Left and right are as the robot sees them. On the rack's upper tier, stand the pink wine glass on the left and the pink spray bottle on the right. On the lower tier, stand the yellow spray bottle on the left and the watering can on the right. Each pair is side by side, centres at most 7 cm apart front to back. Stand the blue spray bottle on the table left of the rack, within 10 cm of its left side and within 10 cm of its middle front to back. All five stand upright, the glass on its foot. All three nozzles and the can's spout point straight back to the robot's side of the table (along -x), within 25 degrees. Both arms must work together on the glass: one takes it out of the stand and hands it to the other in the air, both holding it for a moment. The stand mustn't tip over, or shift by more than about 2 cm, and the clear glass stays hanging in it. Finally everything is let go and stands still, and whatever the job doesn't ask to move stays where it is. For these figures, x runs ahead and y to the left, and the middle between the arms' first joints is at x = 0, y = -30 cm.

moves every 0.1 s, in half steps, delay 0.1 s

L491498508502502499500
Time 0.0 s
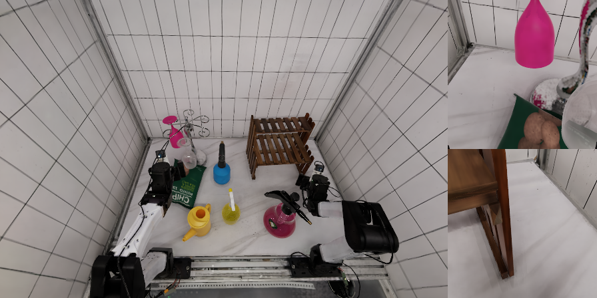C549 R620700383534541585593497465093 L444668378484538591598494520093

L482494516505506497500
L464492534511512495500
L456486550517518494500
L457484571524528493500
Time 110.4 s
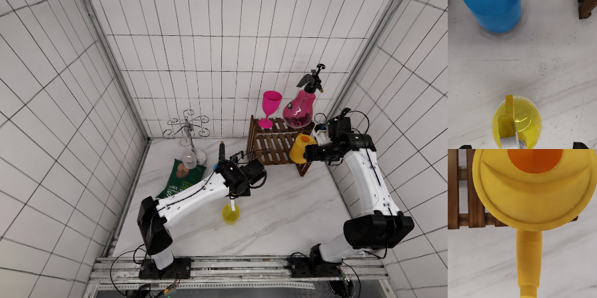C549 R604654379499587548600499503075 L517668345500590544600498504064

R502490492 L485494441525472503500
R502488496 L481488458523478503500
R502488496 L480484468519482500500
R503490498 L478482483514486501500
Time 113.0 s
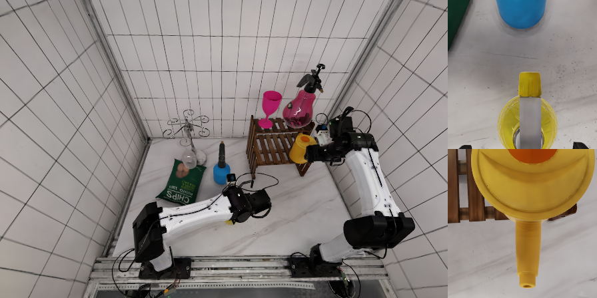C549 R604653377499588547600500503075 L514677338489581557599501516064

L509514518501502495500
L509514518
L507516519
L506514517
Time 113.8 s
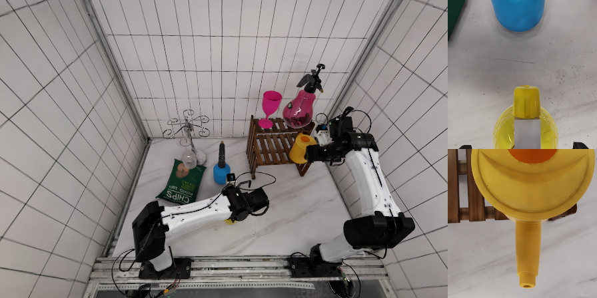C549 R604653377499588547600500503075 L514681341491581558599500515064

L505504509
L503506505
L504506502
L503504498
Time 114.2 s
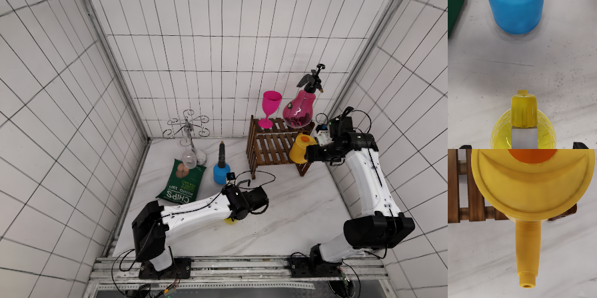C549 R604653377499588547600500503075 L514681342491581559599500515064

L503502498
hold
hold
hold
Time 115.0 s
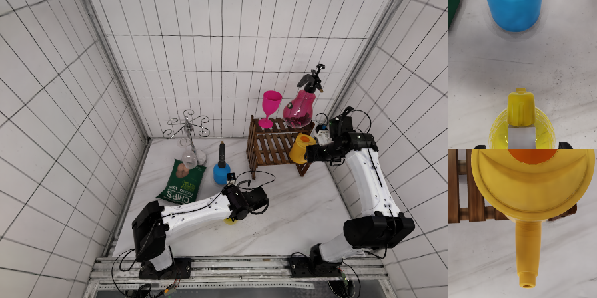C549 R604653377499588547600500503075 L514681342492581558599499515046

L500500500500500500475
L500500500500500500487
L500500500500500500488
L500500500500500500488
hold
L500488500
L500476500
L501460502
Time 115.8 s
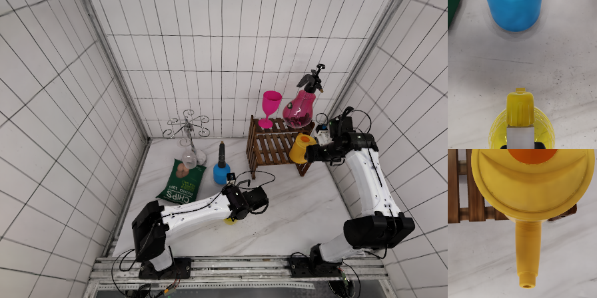C549 R604653377499588547600500503075 L514681342492581558599499515013

L501450502
L498456501
L495466499
L492480498
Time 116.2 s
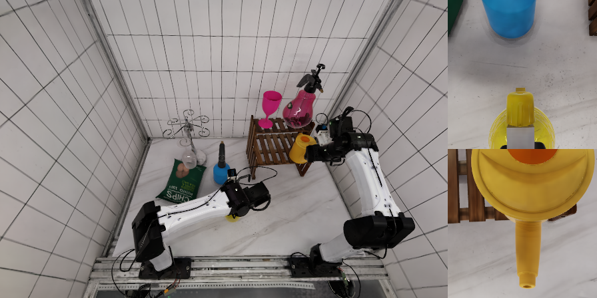C549 R604653377499588547600500503075 L515674342494581558599497515013

L495488499
L497494499
L498494501
L501494502
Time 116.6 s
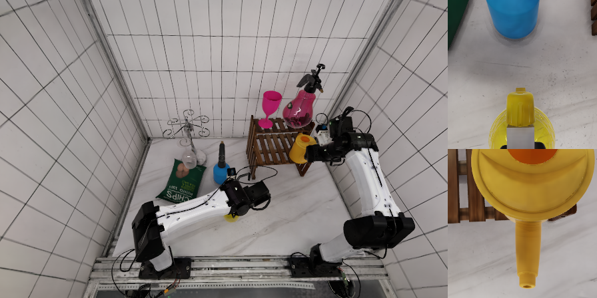C549 R604653377499588547600500503075 L515673342493581558599498515013

L501494502
L501496502
hold
hold
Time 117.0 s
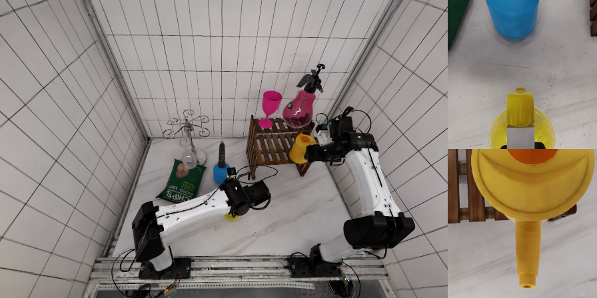C549 R604653377499588547600500503075 L515672342493581558599498515013

hold
L516494504498510501490
L530488507498518501490
L555482509497534502490
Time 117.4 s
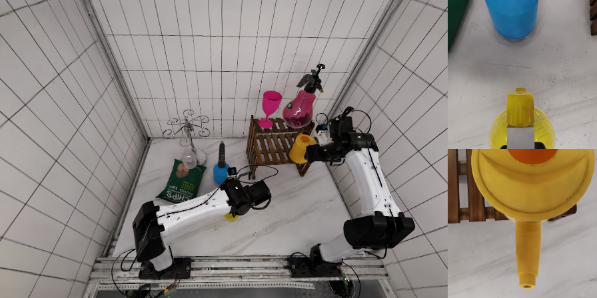C549 R604653377499588547600500503075 L515672342493581558599499513013

L571478508496548505490
L587476508496562505490
L594474504496572505490
L592474498497578502490
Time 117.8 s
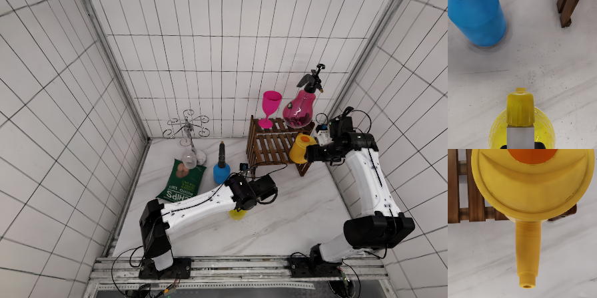C549 R604653377499588547600500503075 L525668344503583556600502491013

L590472494498582501490
L585474493499584498490
L584472491500584496490
L583476489501586495490
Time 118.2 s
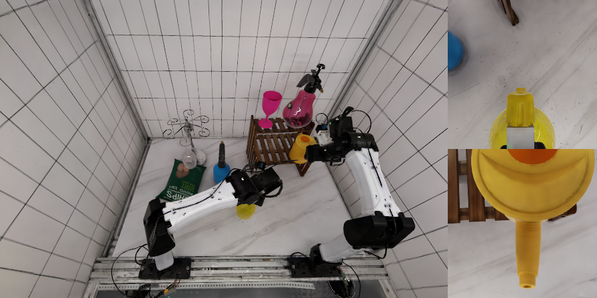C549 R604653377499588547600500503075 L535665343521585549589504455013

L585476486500586493490
L583478482500588493490
L581480479501588490490
L574482476501588490490
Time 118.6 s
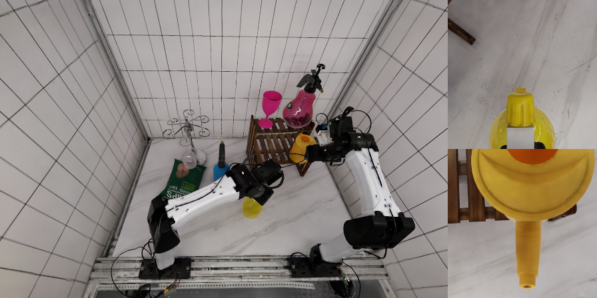C549 R604653377499588547600500503075 L544663342537586536565504424013

L570484473500588488490
L568488470500588488490
L560496464500588488490
L552506459499588491490
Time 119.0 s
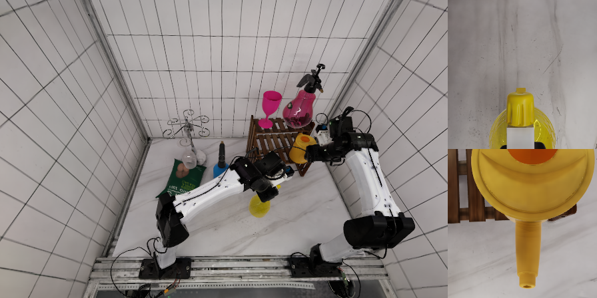C549 R604653377499588547600500503075 L553662341549585519531503405013

L547510457499590491490
L542516458498588489490
L535522458497588488490
L527530460497580488490
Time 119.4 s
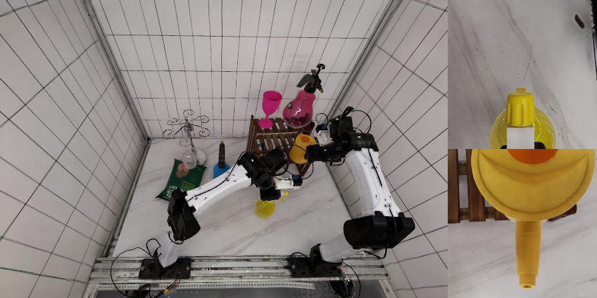C549 R604653377499588547600500503075 L559665338552585498492503400013

L524532462497574488490
L518532468495562489490
L516528472495550489490
L511524477495534489490
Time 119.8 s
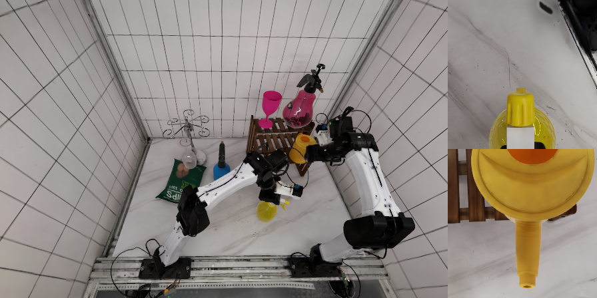C549 R604653377499588547600500503075 L561672335549585482461503408013

L509518480495522489490
L510522482494514490490
L512522485493508488490
L514518489494506487490
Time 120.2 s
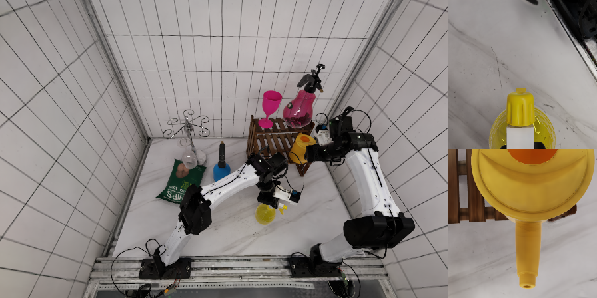C549 R604653377499588547600500503075 L561678334546586476452501412013

L515512491495506484490
L517500490497506483490
L516500488496506486490
L519500489495506489490
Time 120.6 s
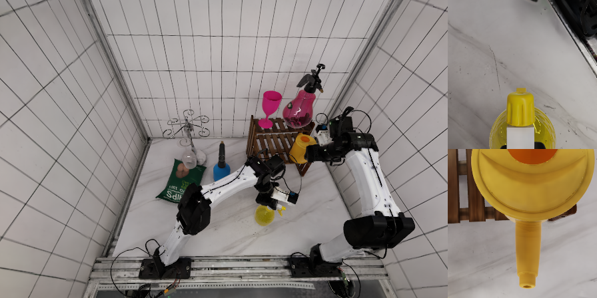C549 R604653377499588547600500503075 L560681334547585476452502412013

L516500488496504490490
L513500487496504490490
L513500487495504491490
L510500489496504493490
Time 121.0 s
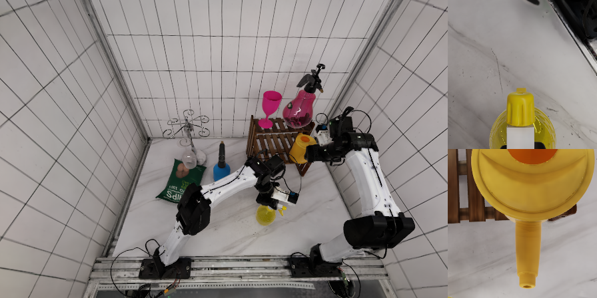C549 R604653377499588547600500503075 L561681334549584476452503412013

L508500490495504496490
L505500492
L501498495
hold
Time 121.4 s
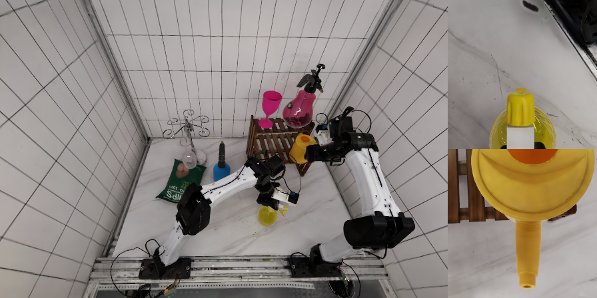C549 R604653377499588547600500503075 L562681333551582474451503413013

hold
hold
hold
hold
hold
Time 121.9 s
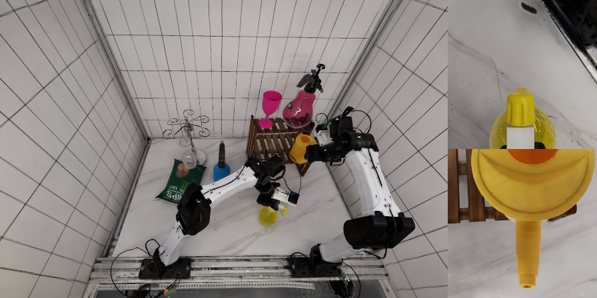C549 R604653377499588547600500503075 L562681333551582473450503413013

hold
hold
L500498500500498500540
L500498500502498499540
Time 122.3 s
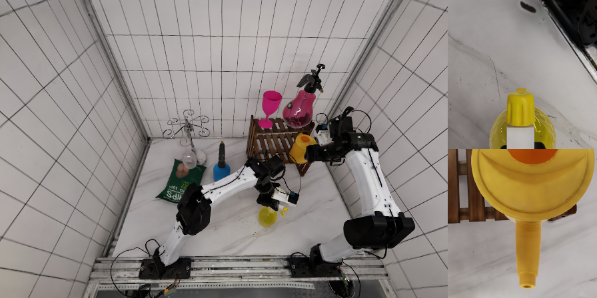C549 R604653377499588547600500503075 L562681333550582473450502413018

L500498500502498499540
L500498500502500499513
L501498502502500499507
L500498500
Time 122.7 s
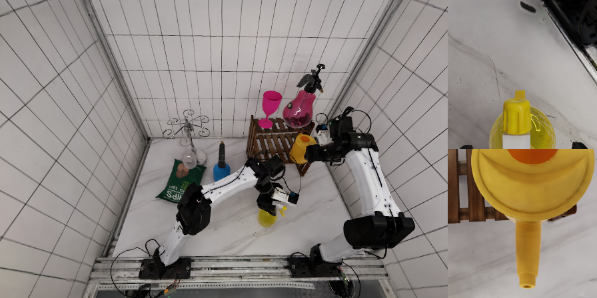C549 R604653377499588547600500503075 L562681333550582473450502413063

hold
hold
hold
hold
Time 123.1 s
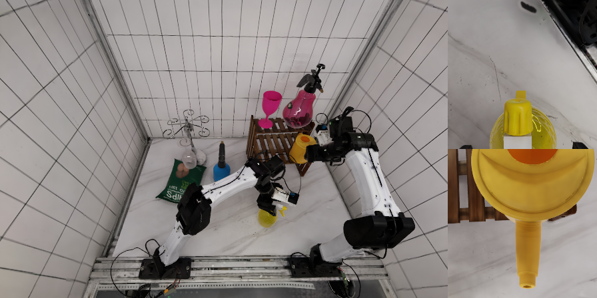C549 R604653377499588547600500503075 L562681333551582473450502413064

hold
L498496501
L498496501
L498496501
L498496501
L498494501
L500494500
L500494500
hold
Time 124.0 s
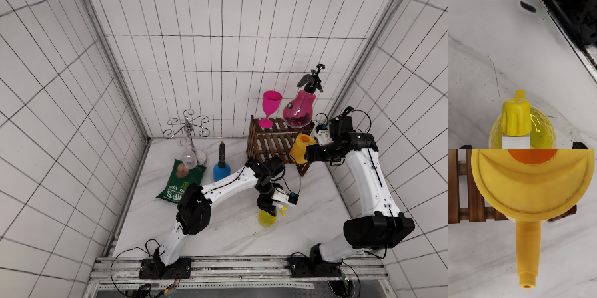C549 R604653377499588547600500503075 L562681333551582473450502413064

hold
hold
hold
R492498484501492502489 L491482508
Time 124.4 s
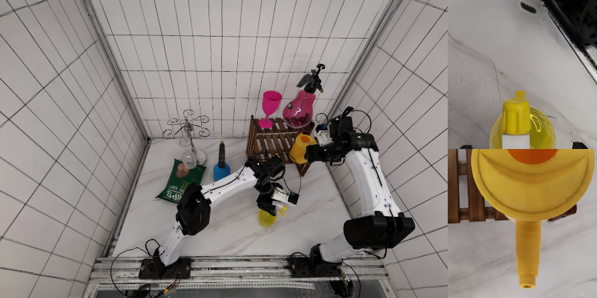C549 R604653377499588547600500503075 L562681333551582473450503413064

R486496466504484502489 L481466514
R470500439508468505493 L464440522
R454504418511456507500 L453426526
R437512405515444509500 L437424531499492503529
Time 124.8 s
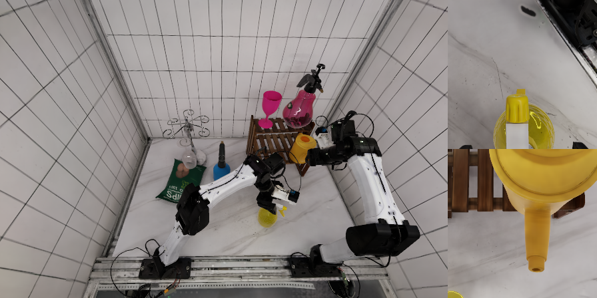C549 R602653371494587549599501510064 L561675334552582474450504414064

R425518400519434512500 L426430529496484505529
R417526398520428514500 L405440525494472509516
R410530398521424515500 L389442530495460508500
R408534399524424516500 L375446537496450509500
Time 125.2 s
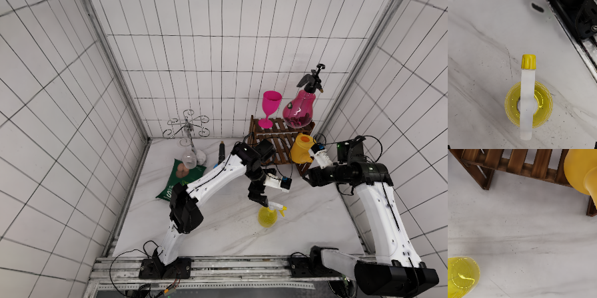C549 R592656354475582552593504538064 L550663340554582480458506410092

R407538397524422516500 L370456540496446509500
R412542406524426516500 L387470538496448509500
R418544416521430515500 L400486533495454510500
R433550436518438515500 L427496526495464510500
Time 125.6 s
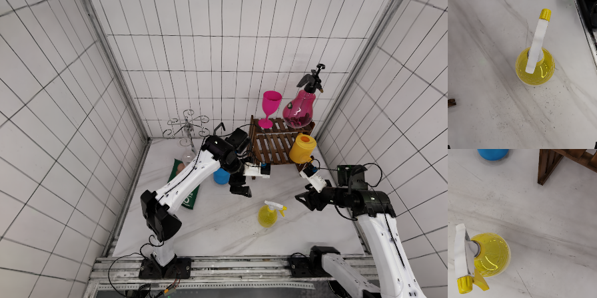C549 R581662338453574548574503567064 L531653345557582495482507402093

R443552448516444511500 L443502521494470509500
R456546466513456511500 L464510515494480509500
R465540477512464509500 L477514509493486507500
R474522488510474508500 L488514507494492506500
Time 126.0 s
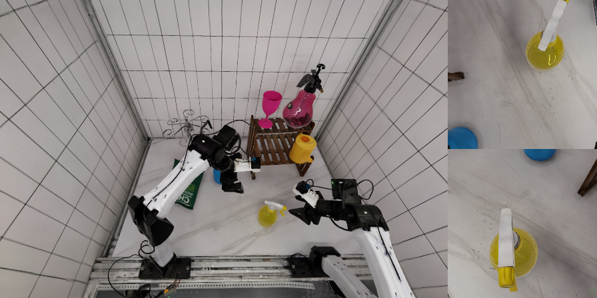C549 R574670330440569541557500582064 L523650347556583502494507400093

R480512491506482506500 L490514506496494505500
R484504493503488505500 L490512506496494505500
R488506491500490504500 L490512506496494505500
R489508490498492504500 L493510507497496502500
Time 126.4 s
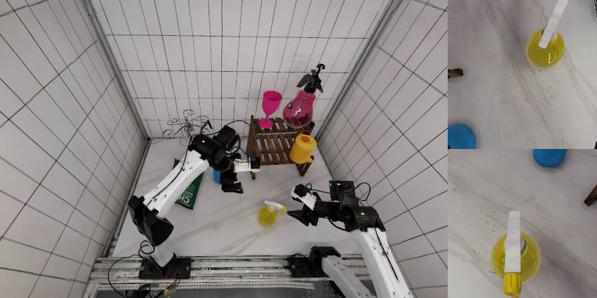C549 R573671330437566540552497586064 L523651347555584502496506400093

R491510489496494505500 L495508503
R492508491496494505500 L498506501
R494506494
R497502495
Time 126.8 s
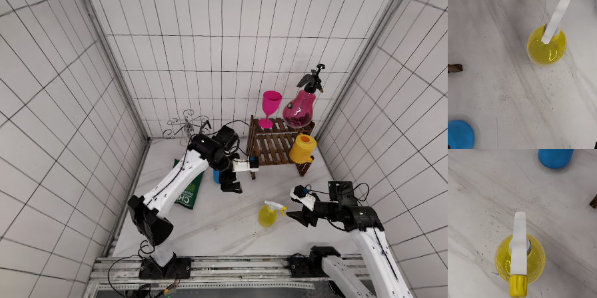C549 R571672329435566538549498587064 L522652348554584503497505400093

R499504498
R501504497
hold
hold
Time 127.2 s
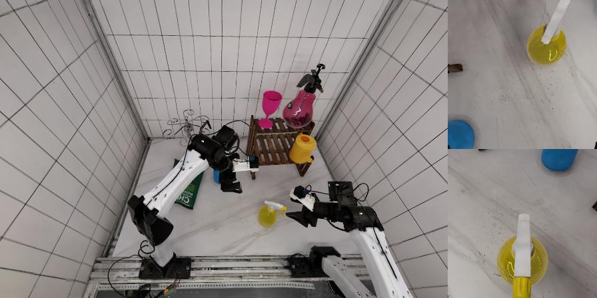C549 R571672329434565537548499588064 L522652348554584503497505400093

hold
R494504501
R488506503499502498500
R479512508
R477514516501510497500
R476518526502514496500
R477520535504516495500
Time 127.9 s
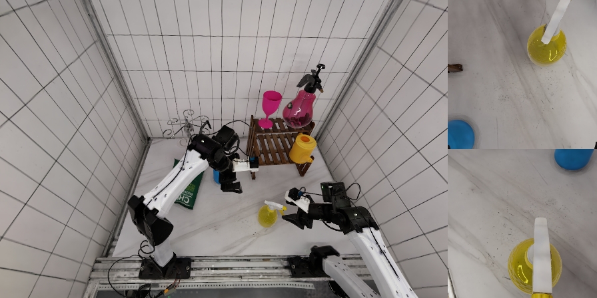C549 R567674327432566533544501590064 L522652348554584503497505400093

R485512537505516497500
R489508540506516499500
R491506538507514500500
R488508533507512500500
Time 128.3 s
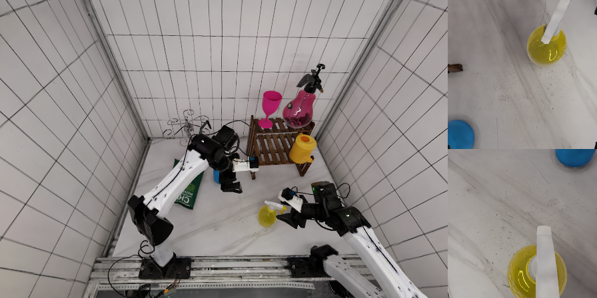C549 R563679329434567533546502589064 L522652348554584503497505400093

R490506530509510499500
R492500529509510499500
R494498529509510499500
R493500527507510500500
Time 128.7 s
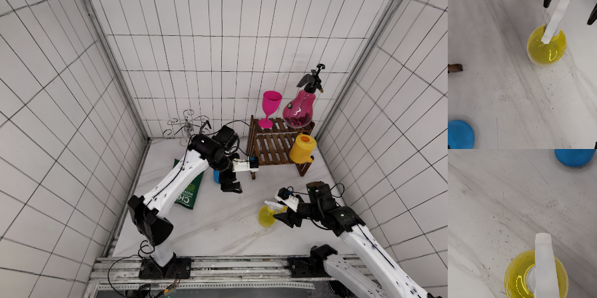C549 R561681331434568533547502588064 L522652348554584503497505400093

R492504526507508500500
R494502525507508500500
R496496524507508500500
R499490522507508500500
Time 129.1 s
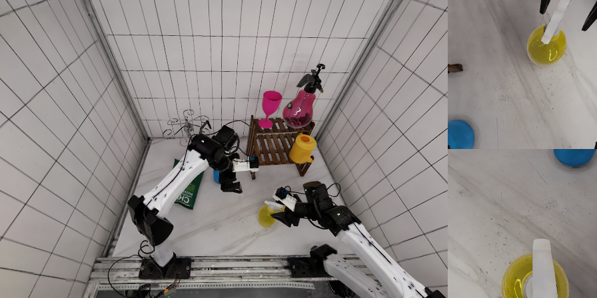C549 R559683332434568534547502588064 L522652348554584503497505400093

R500490519507508500500
R500490516507508500500
R500490516507508500500
R501492513507506500500
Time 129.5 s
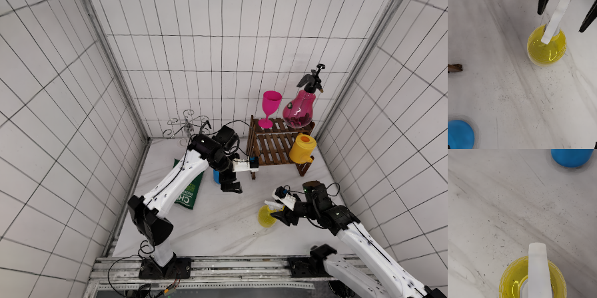C549 R559683333435567535549502587064 L522652348554584502497505400093

R502496511
R501498506
hold
hold
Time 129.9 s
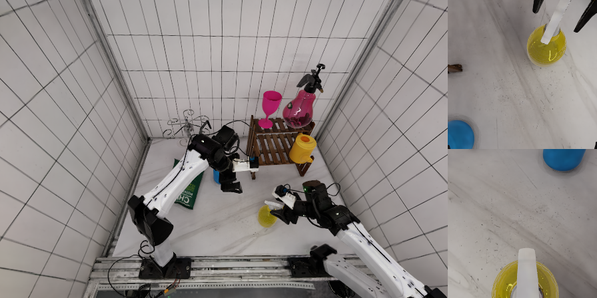C549 R559682335436567538551500586064 L522652348554584502497505400093

hold
hold
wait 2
R501500497500500500460
R501500497500500500460
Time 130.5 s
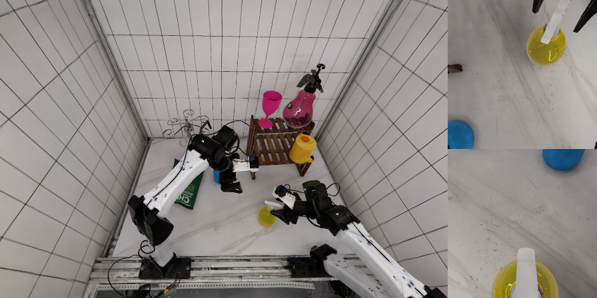C549 R559682335436567538551499586055 L522652348554584502497505400093

R499500498500500500460
R499500498500500500475
R499500498499500498487
R500500500499500498488
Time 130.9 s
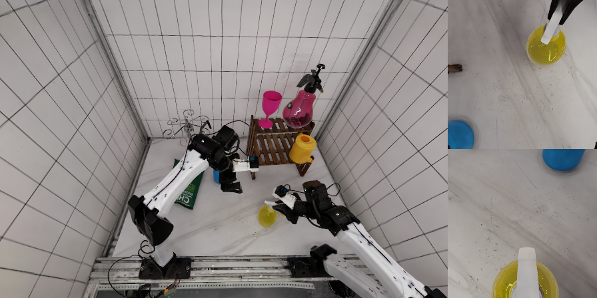C549 R559682335436566538551499586013 L522652348554584502497505400093

R500500500497500499488
R502488499
R502474499
R502458499
R499446503
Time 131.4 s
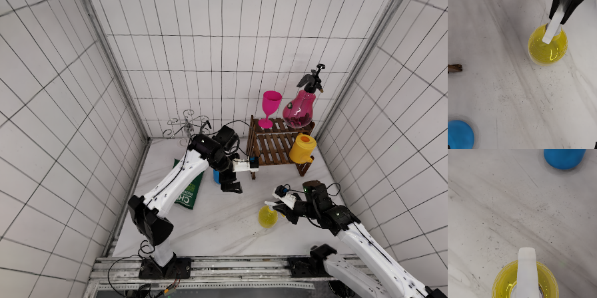C549 R559681334436567537551500586013 L522652348554584502497505400093

R499448503
R499456503
R500470500
R501478502
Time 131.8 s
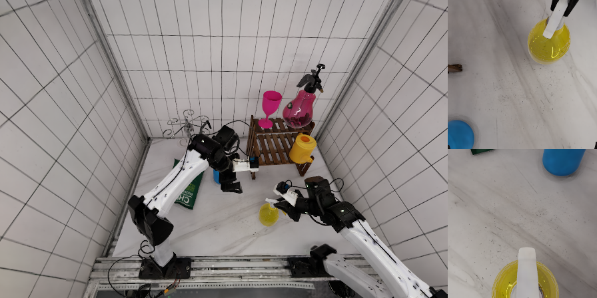C549 R559676335436568537551500586013 L522652348554584502497505400093

R501484502
R499482503
R499480505
R499480505507500503490
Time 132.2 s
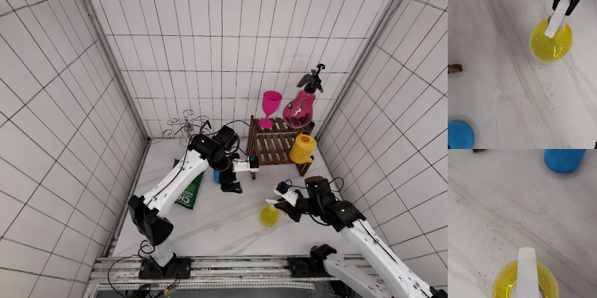C549 R559676334437569536551501586013 L522652348554584502497505400093

R499482505507500503490
R498490504
R497490502
R498492501
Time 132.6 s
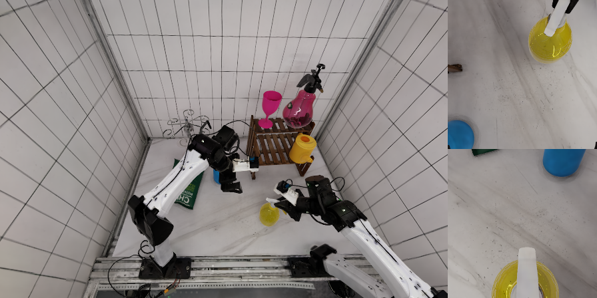C549 R559674334436568537551500586013 L522652348554584502497505400093

R499494503
R499496503
hold
hold
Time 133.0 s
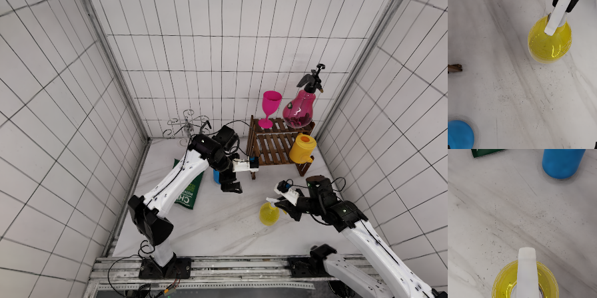C549 R559674334436567538551500586013 L522652348554584502497505400093

hold
hold
hold
hold
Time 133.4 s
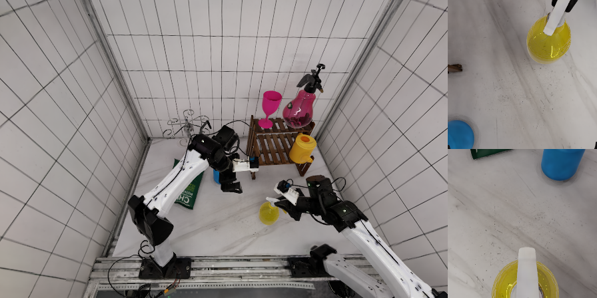C549 R559673335436567538551499586013 L522652348554584502497505400093

hold
R501486513499506498490
R502472527499512498490
R506444552498524497490
R511432571495536496490
R516422591492546495490
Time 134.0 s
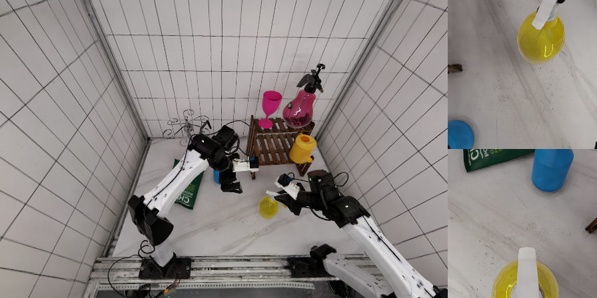C549 R559667338436565542553498585013 L522652348554584502497505400093

R520418602491554496490
R526414608491560496490
R528414612490564495490
R531426612488566496490
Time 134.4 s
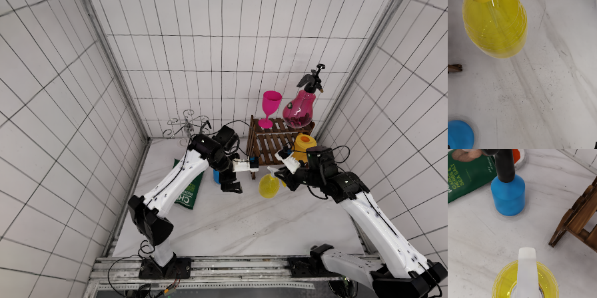C549 R558648358448564556572498569013 L522652348554584502497505400093

R533436611487568494490
R535458607487566494490
R536472605490564495490
R536496605490562495490
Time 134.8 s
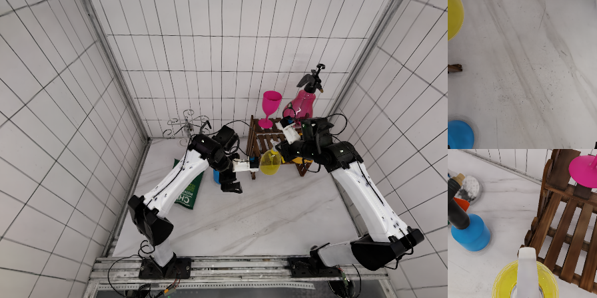C549 R560633378465564568589499545013 L522652348554584502497505400093

R534508610492562495490
R528522600495558496490
R525532588496556498490
R524538558496548498490
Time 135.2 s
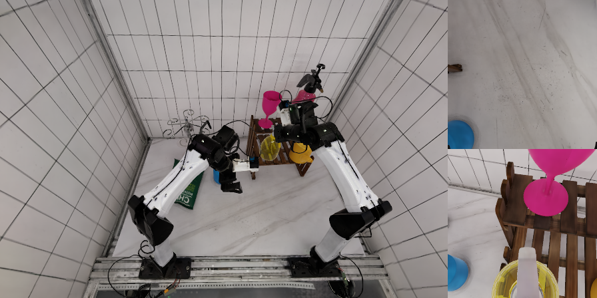C549 R561632396484565574598500521013 L522652348554584502497505400093

R517536539498542497490
R514532519498530497490
R513528511500520496490
R514528508502514496490
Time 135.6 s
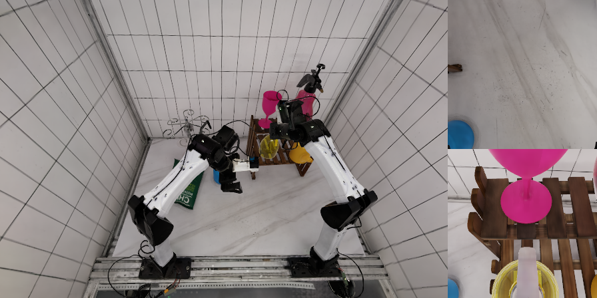C549 R562636401494566575600501507013 L522652348554584502497505400093

R513536506501512495490
R511528503502510496490
R512510500506508499490
R511502498509508499490
